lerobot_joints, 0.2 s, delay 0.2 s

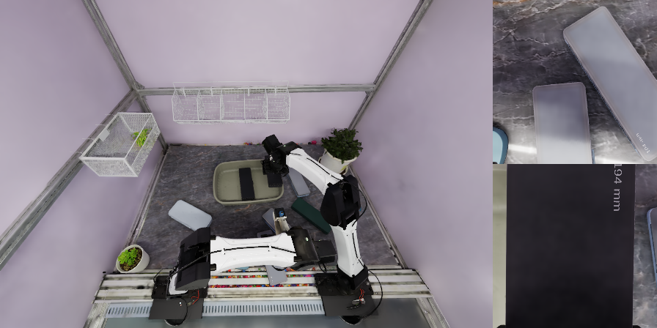R joints 30 127 117 -60 10 25, 463 -82 113, 37 -1 -93, 3 -100 2, 68. L joints -84 113 100 -78 -32 -91, 130 -55 140, 50 9 -86, 12 -99 -3, 88. Camera -53 57 795, 63 0 -77, -1 -100 -1
{"right_j1.pos": 29.5, "right_j2.pos": 127.2, "right_j3.pos": 116.5, "right_j4.pos": -60.2, "right_j5.pos": 9.9, "right_j6.pos": 24.7, "right_grip.pos": 76, "left_j1.pos": -83.6, "left_j2.pos": 113.4, "left_j3.pos": 99.6, "left_j4.pos": -78.1, "left_j5.pos": -31.8, "left_j6.pos": -90.9, "left_grip.pos": 98}

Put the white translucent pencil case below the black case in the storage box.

{"right_j1.pos": 34.1, "right_j2.pos": 125.2, "right_j3.pos": 117.2, "right_j4.pos": -62.6, "right_j5.pos": 12.9, "right_j6.pos": 31.0, "right_grip.pos": 29, "left_j1.pos": -86.8, "left_j2.pos": 113.6, "left_j3.pos": 95.2, "left_j4.pos": -77.6, "left_j5.pos": -27.4, "left_j6.pos": -99.6, "left_grip.pos": 100}
